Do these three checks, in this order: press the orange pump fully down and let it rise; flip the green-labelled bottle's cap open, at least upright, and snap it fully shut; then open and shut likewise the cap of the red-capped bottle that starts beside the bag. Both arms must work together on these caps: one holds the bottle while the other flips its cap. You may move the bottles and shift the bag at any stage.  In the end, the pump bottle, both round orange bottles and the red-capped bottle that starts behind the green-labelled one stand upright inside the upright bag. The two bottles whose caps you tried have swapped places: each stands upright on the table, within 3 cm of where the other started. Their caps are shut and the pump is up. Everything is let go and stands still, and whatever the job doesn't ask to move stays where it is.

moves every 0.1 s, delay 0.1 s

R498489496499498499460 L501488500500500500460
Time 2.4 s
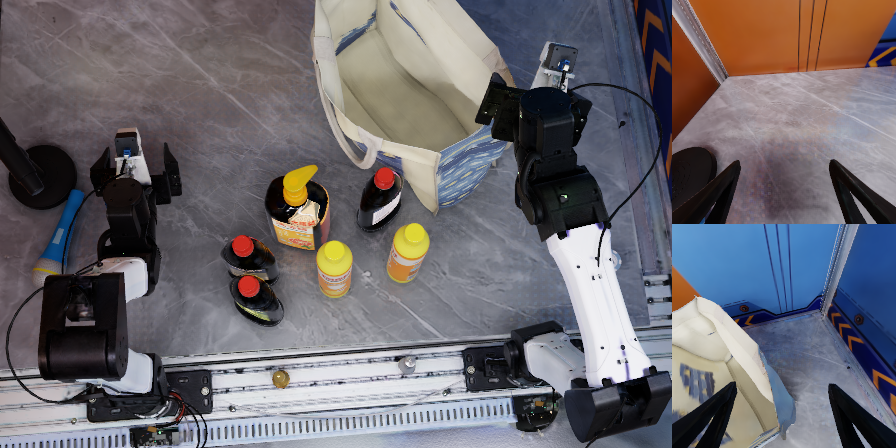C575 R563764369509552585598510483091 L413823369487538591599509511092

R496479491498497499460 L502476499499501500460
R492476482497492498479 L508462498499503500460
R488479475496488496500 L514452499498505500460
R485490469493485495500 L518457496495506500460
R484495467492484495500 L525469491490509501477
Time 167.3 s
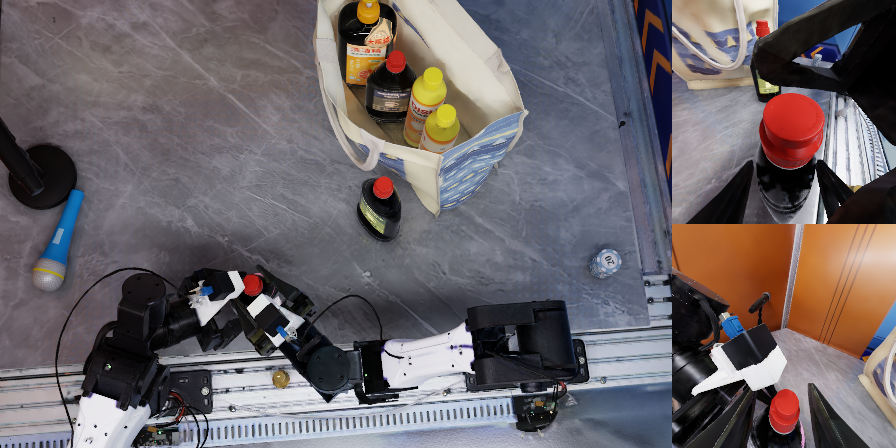C575 R462789306433501575574486566049 L463810305583540539544498410066

R520498478496498501500 L502487500504502499500
R527488470496499503500 L502481499503502499500
R528483473496500504500 L501479499
R526481479493502502500 L497467497501501500500
R524484484490504498500 L492462493499500502500
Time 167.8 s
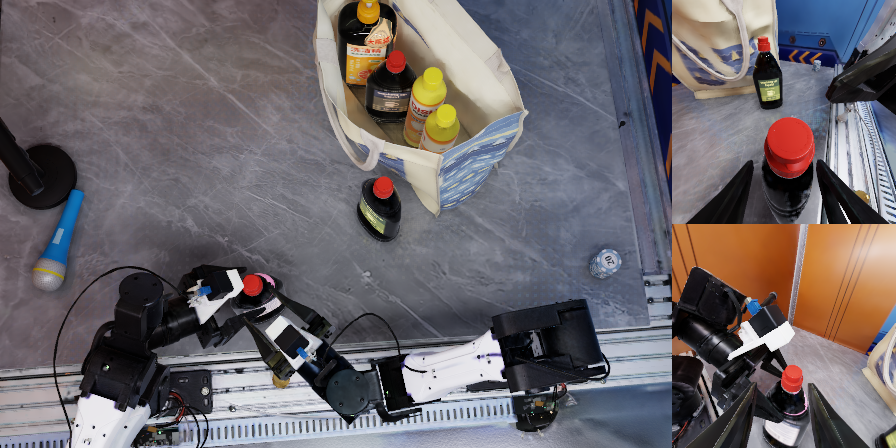C575 R469787295430503572571490570049 L464804306584537540543501410066

R524484485488504496500 L489457491498500503500
R520484487489503496500 L494459492495501505500
R517490491491503496500 L500468493493502507500
R515498494494503495500 L503476494491502507500
R513499495495503495500 L501482497493500507500
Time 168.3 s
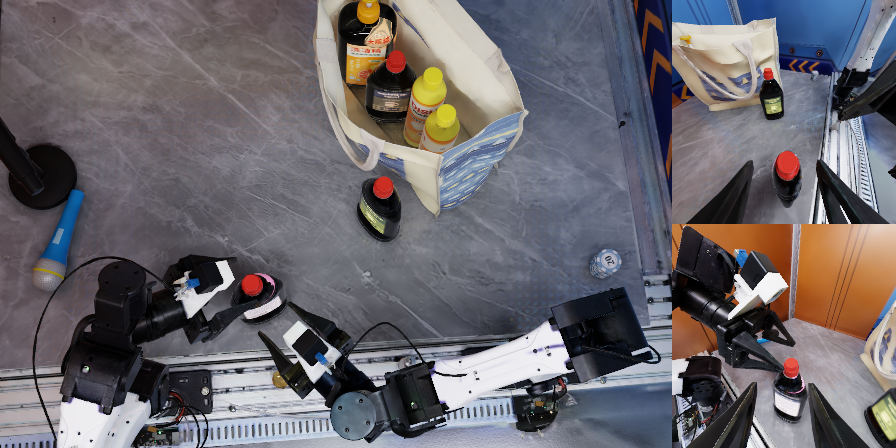C575 R475782290432515571572497569049 L463785305583540539541502409066

R511495496497502497500 L498487500494498507500
R509491498498502500500 L498490500495498506500
R507490500 L498491500496498505500
R506490500 L497492500497498505500
R504488500499502503500 L497491500497498504500
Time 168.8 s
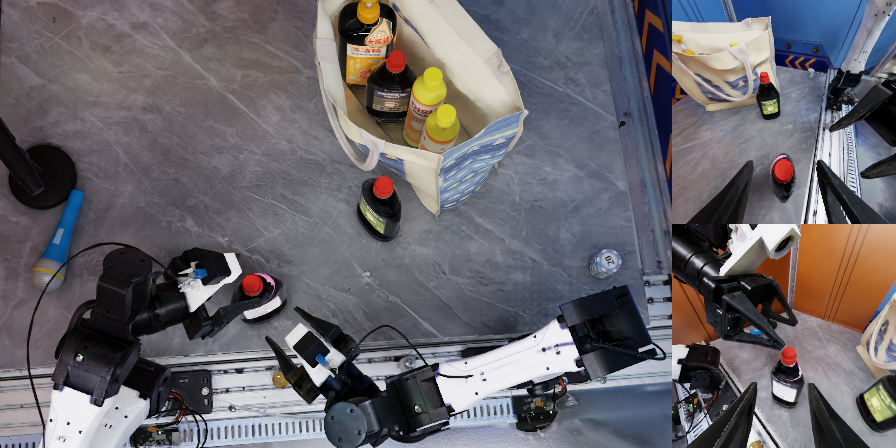C575 R476784289433520571572495569049 L464780305581545537541501409066

R504487499499502503500 L498492501497498504500
R503488499500501503500 L498492500497498504500
R502492500 L498492500497498504500
R502497501 L497493500498498503500
L497496500498498503500
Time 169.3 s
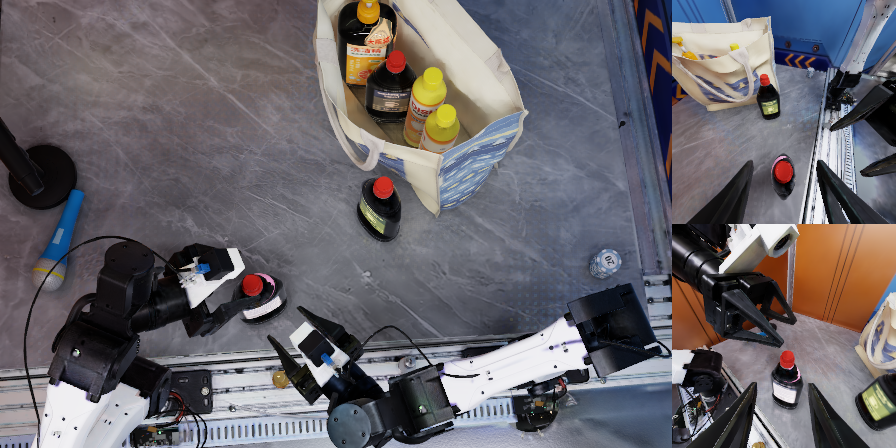C575 R477780289434519572573498568049 L464776305580547536540501408066

L497499500498498502500
L497499500498498502500
L497499500498498502500
L497499500498498502500
L498499500
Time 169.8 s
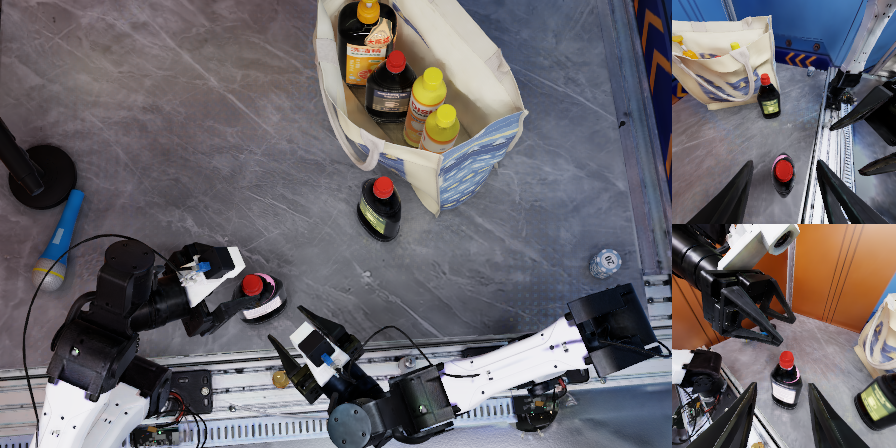C575 R478780289434519572573497568049 L464776305579549536541501409066

hold
hold
hold
hold
R500502500
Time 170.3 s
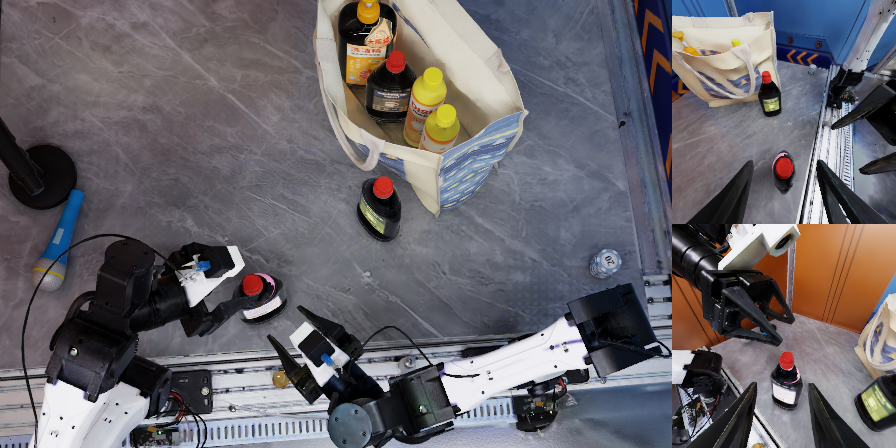C575 R477780289433518572573498568049 L464776305578550536542500409066

R500502500
R500502500
R500502500
hold
hold
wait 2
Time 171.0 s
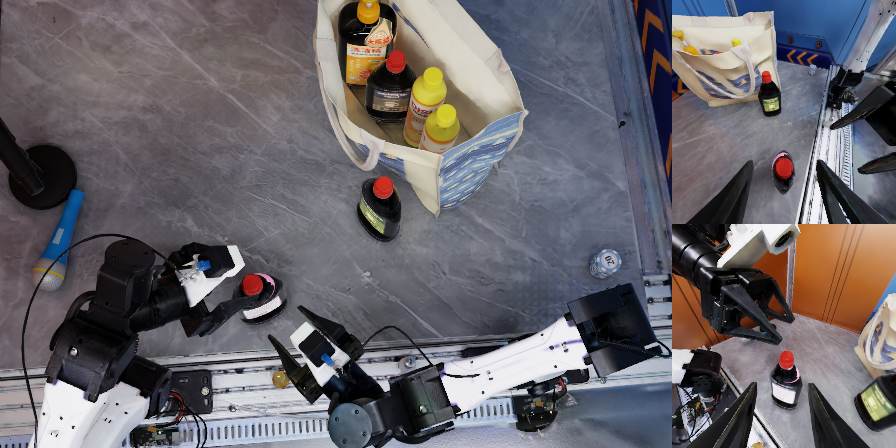C575 R478780289434519572573497568049 L464776305578550536542500409066

hold
hold
hold
hold
hold
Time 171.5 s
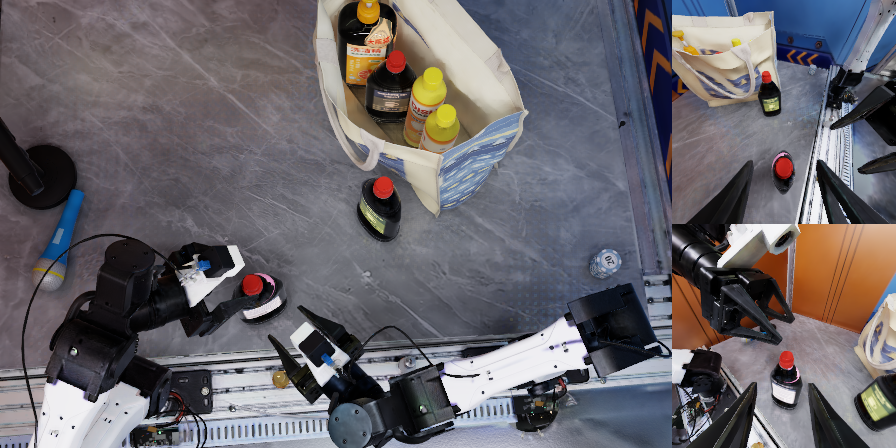C575 R478780289434519572573497568049 L464776305578550536542500409066

hold
hold
hold
hold
hold
